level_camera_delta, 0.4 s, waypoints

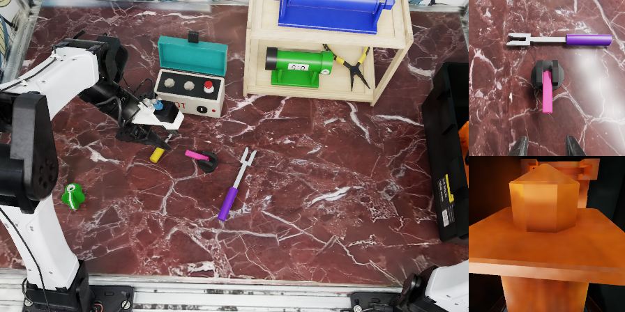R 469 693 300, -2 100 2, 100 2 -2, 46. L -128 739 366, 67 71 -23, -35 2 -94, 33. Camera 822, 1 91 41, 100 -1 0

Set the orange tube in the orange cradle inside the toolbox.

R502532509503501503454 L500500500500500500501
